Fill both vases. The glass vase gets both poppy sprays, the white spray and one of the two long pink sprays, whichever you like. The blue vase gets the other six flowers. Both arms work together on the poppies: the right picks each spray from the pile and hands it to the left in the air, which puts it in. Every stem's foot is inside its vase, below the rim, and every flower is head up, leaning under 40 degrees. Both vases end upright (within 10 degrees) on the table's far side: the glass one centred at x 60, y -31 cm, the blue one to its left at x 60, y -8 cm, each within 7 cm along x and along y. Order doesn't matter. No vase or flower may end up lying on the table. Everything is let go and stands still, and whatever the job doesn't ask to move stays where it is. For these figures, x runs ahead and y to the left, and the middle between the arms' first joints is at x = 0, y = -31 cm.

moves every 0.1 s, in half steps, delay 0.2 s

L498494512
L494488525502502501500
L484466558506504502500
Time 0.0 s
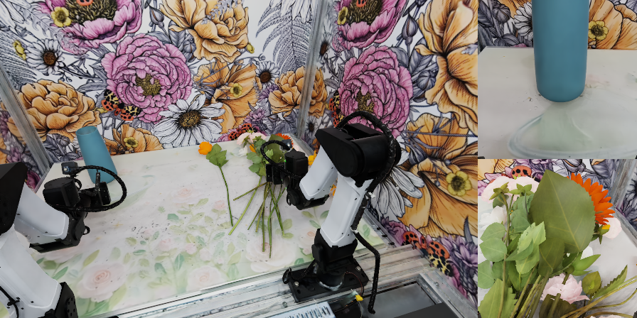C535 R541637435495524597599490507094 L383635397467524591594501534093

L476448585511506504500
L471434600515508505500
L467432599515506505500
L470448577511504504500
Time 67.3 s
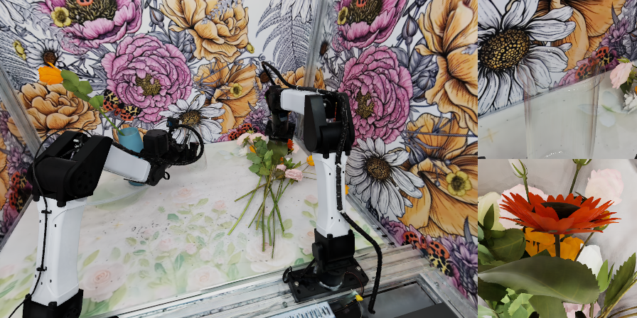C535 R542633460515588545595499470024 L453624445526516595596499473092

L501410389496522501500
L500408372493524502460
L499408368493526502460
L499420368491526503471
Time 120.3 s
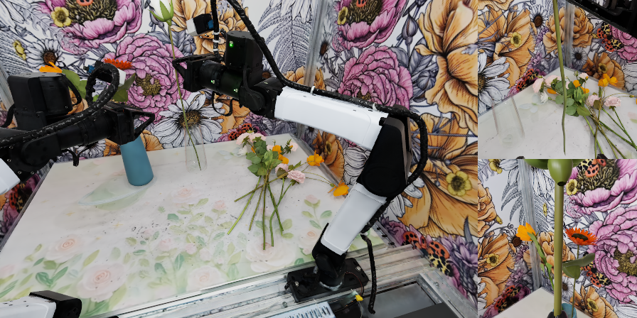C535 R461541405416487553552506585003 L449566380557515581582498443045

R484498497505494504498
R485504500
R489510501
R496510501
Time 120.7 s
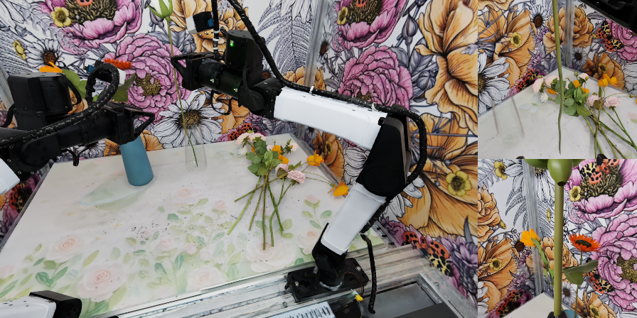C535 R460539404415483551550505586003 L449566380557515581582498443045

R498508499
R499510502
R499510502
R499510502
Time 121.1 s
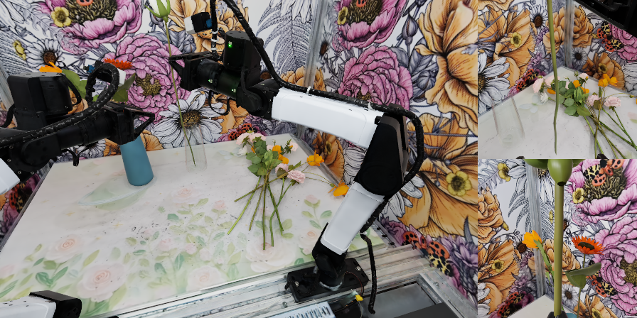C535 R459539404415482549549504587003 L449566380557515581582498443045

R499510502
R499508502
R501504503
hold
hold
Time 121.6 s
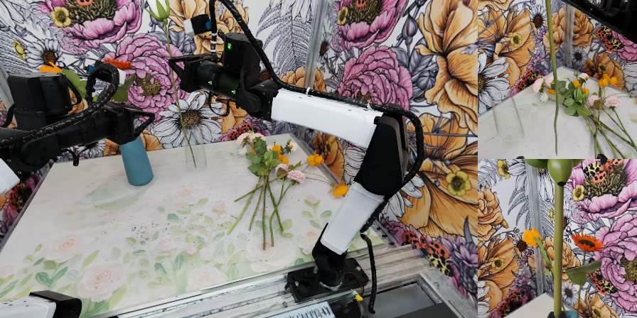C535 R458540404415483549549505587003 L449566380557515581582498443045

L504496508501500498500
L507490517502500494500
L518482537500500492500
L528476553499498489500
L537474564500498487500
L538478566500498487500
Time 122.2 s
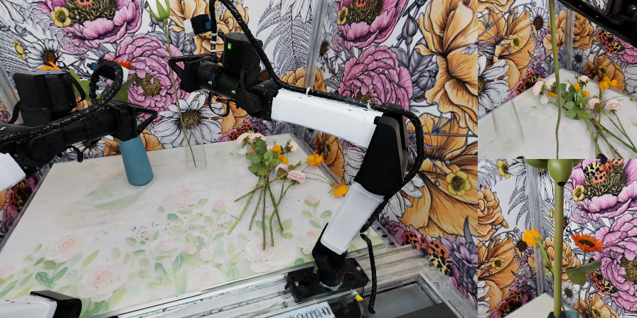C535 R458540404415483549549505587003 L451565384557515581582497442045

L525484548501496490500
L522488543500496492500
L522490536502496494500
L524492539
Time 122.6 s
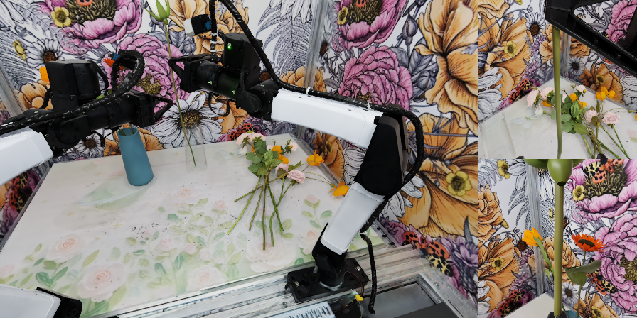C535 R458540404415483549549505587003 L457563393559513580581494442045

L516498528
L513502525
L512500521499498497500
L512498521
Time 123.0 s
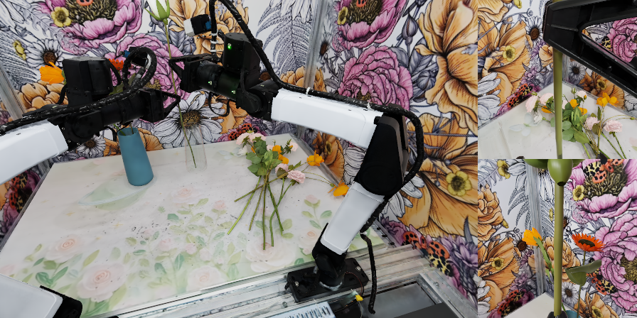C535 R458540404415483549549505587003 L460563399558512580581493442045

L513502519
L512506516
L512506514
L512506516496500499500
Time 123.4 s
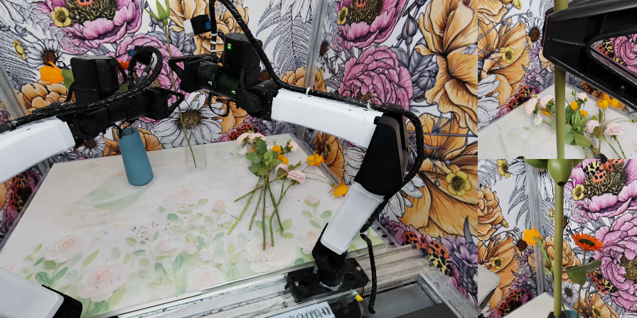C535 R458541404415484549549505587003 L462563401559512580581493442045

L509504513
L506504508
L503508503
L504508501
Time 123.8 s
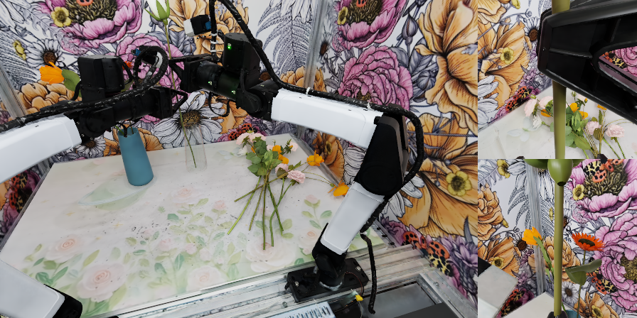C535 R458541404415484549549505587003 L464563403559512580581493442045

L504508501
L503508503496500499460
L501508503498500499460
L501506503498498499476
L499506502
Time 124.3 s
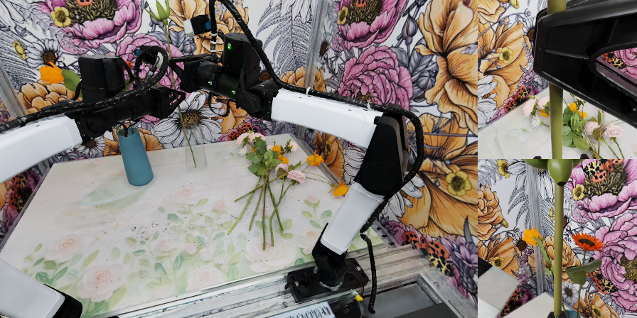C535 R458541404415484549549505587003 L464563403559513580581492442014

L499506502
L499506502
L499504502
L499504502
L499504502
L499504502
L499504502
L499504502
L499504502
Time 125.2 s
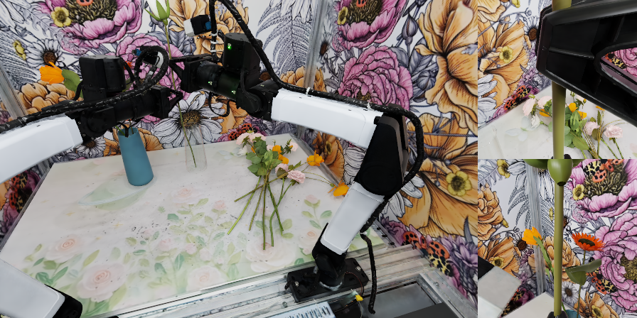C535 R458541404415484549549504587003 L464563404559513580581492442003

L499504502
L499504502
L500504500
L500504500
L500504500
L500504500
L500504500
R501498498500500500522 L500504500
R501500498500500500522 L500504500
R500498500500500500516
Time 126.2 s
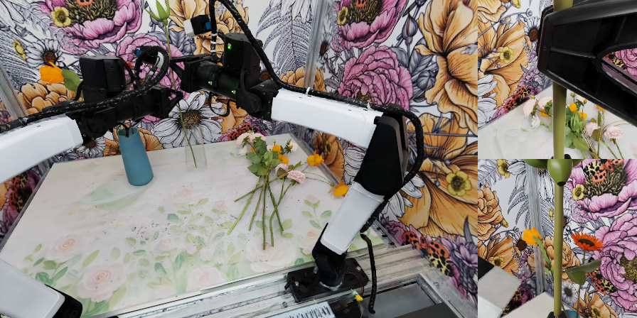C535 R459541404415484549549504587005 L464563404558512580581492442003

L501498496
L502494494
L502494494
L500494494
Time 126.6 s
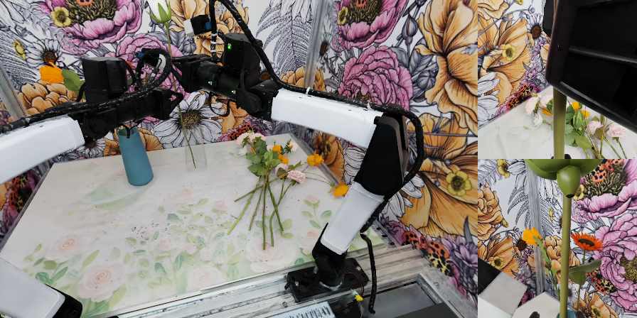C535 R459541404415484549549504587023 L464564404557513581582492443003

L499494496
R506500495 L499494496
R511500493498500499500 L499494496
R524498484 L501494496
R539498476 L499494496
R556498467498502499500 L487494500496498499498
R570500463 L475492505494492498498
R575518467490508497500 L452480514491482495498
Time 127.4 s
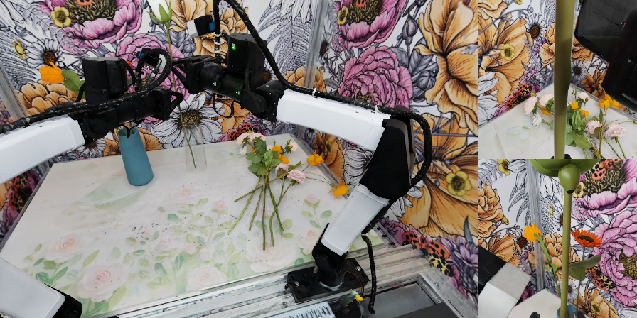C535 R462541402414485550550504587023 L465565404558514580582492443003

R575536473485514495500 L426464523492474493498
R551538491485514493500 L435464520494476494498
R537554503481520492500 L432466523492474493498
R530566511478524489500 L431470527490472493498
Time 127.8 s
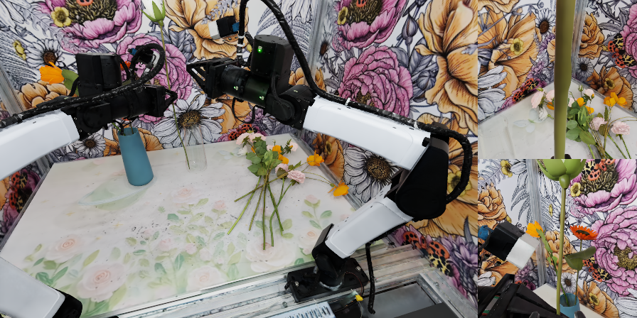C535 R474541395415486551551506586023 L459563406553516583585490448003

R532582510473526487500 L416464535490468493498
R527558506480522492500 L434478530492474493498
R529552507479522494500 L436486532491474495498
R527558506479524494500 L432488536493474496498
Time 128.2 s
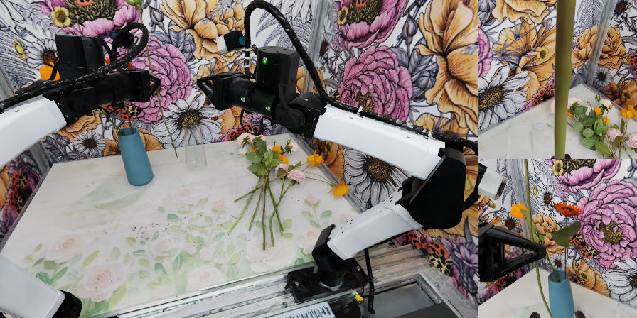C535 R479550395420495560559511580023 L449555408544516589590487458003

R530572505473526492500 L417474544495468496498
R525562506478522491500 L431476535497472497498
R527560508478524491500 L431476533501472498498
R530564505477526493500 L428478536502472501498
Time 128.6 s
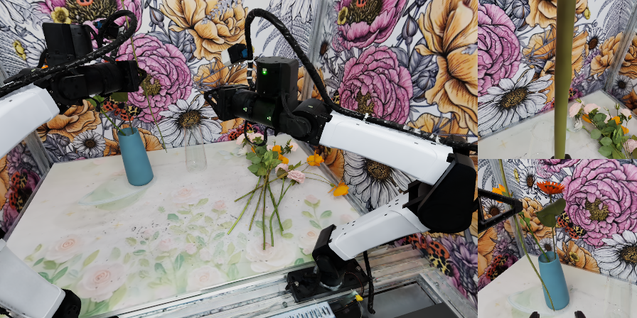C535 R482558394425504566566516573023 L439551413533517593594486469003

R531574501473528492500 L413474544505468504498
R527562502480522492500 L427478538503472503498
R528560504480524492500 L428480536507472504498
R530564503478526491500 L424478537508472507498
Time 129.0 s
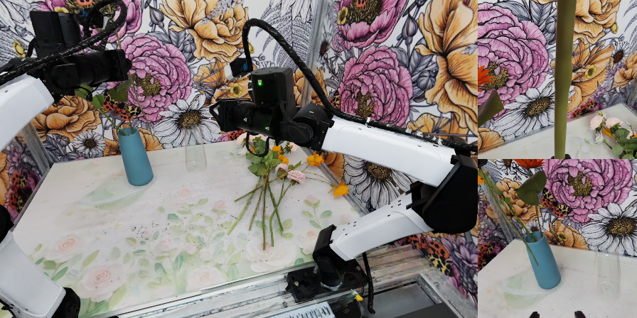C535 R485567394432515572573521565023 L429546417522515596597487480003

R532574499474528490500 L409472545510468509498
R527558502479522494500 L427476538510474507498
R531568501478526491500 L432474536510476507498
R535580500474528490500 L433476534510476507498
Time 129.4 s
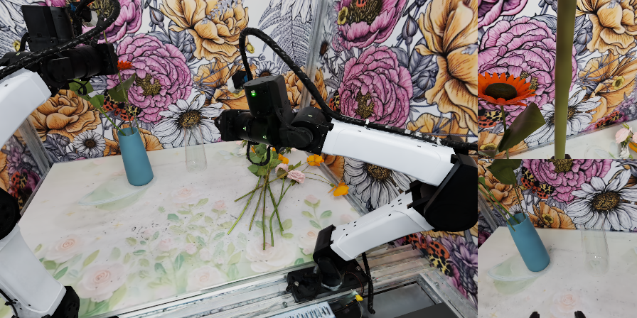C535 R488576394440526576580524555023 L419544422510513599599490491003

R532576499476526489500 L436472532513478506498
R534586498473528487500 L443476529511480505498
R536592499469532486500 L455482524509484505498
R530582499473528487500 L466480521508488502498
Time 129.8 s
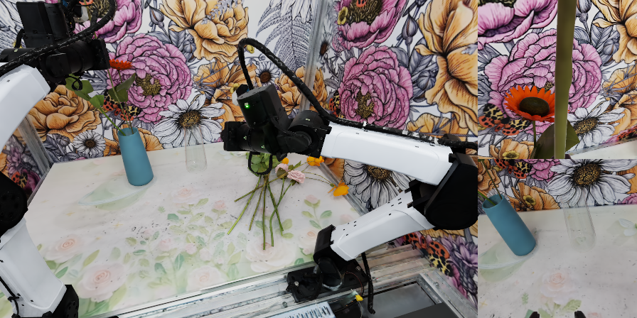C535 R492585393449537577586527544023 L411542426501510599600493500003

R534590498471530485500 L472482516508490502498
R537592497469532484500 L477486512506492502498
R533580495475528486500 L482490511506492502498
R535586496474528484500 L482490511506494502498
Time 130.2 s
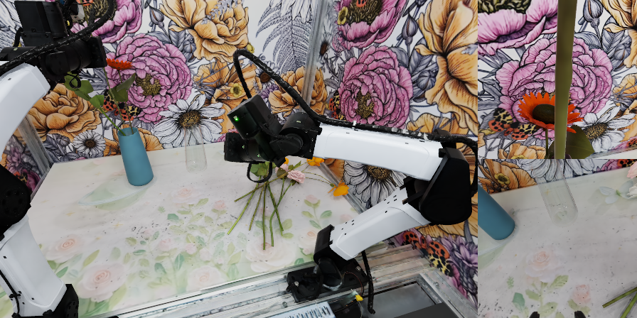C535 R496596392460551576591528529023 L408541428498509600600494503003

R539590495472530483500 L482490509506494500498
R535578496476526484500 L484490510506494500498
R537586495474528484500 L487492509504494499498
R537590495469530484500 L491494508
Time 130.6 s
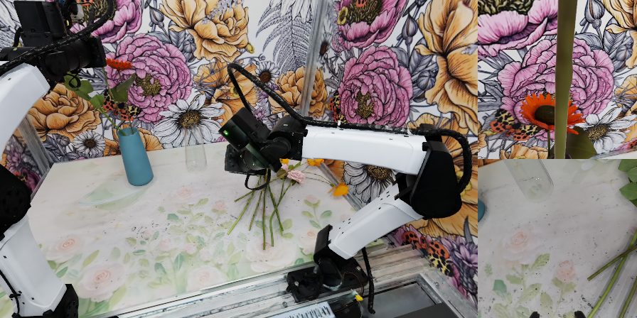C535 R499608391471563572595526515023 L407540428497508600600495504003

R533578495473526485500 L495496503
R535586494469526484500 L496496499
R536588490469528486500
R536578492473524487500
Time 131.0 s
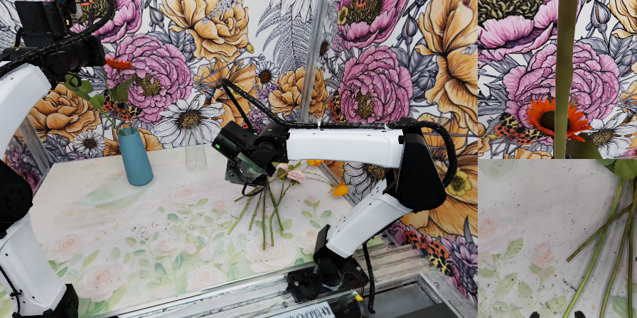C535 R503619390484574566598521500023 L406539429495506600600495506003

R536584490471524485500
R535578490471524485500
R534576492472524483500
R528558492479516485500
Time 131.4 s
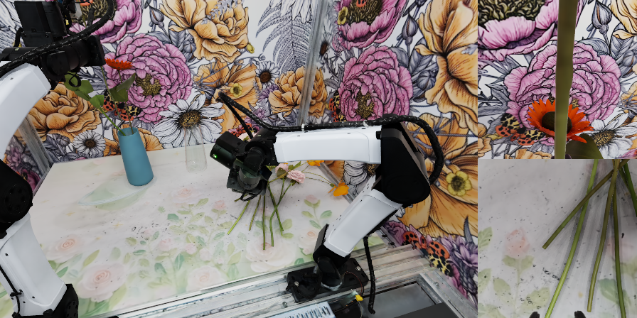C535 R506630390494582556598516486023 L406539429494506600600495506003

R528548492483514488500
R528542492485512489500
R529544494485512487500
R530544492486510485500
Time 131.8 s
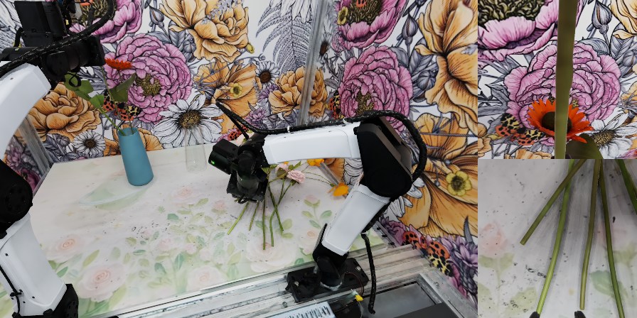C535 R508638390501587549597511477023 L406539429494506600600495506003

R527538494488510486500
R525530495489508488500
R525528495491508489500
R525528495491506487500
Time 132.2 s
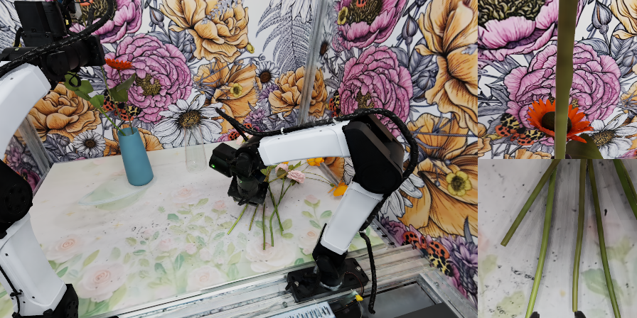C535 R510642389505590544596507473023 L406539429494506600600495506003

R526530496492506485500
R526528498491506487500
R524522497493506487500
R520516496495504490500
